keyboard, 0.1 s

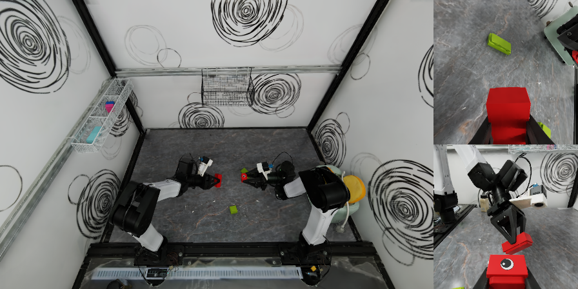R 126 739 411, -100 0 -1, -1 0 100, 31. L -11 797 432, 85 47 25, 52 -61 -60, 31. Camera 885, -1 77 64, 100 1 0

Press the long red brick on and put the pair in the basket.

R> a2 s1 x31 L> d2 r3 s2 i3 e2 l2 x31
